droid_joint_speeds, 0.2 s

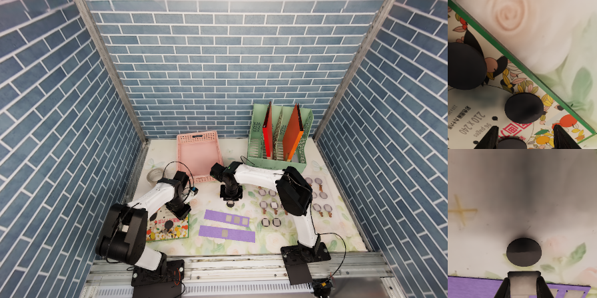R joints 48 118 89 -61 1 57, 262 -20 52, 0 -1 -100, -17 -99 1, 24. L joints -20 87 50 -53 0 25, 221 223 48, -2 0 -100, -71 -70 1, 49. Camera -139 68 891, 66 -8 -75, -11 -99 1

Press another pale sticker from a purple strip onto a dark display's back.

[-0.02, 0.05, -0.08, 0.12, 0.00, -0.02, 0.80, 0.02, 0.10, -0.16, 0.26, 0.00, 0.01, 0.46]
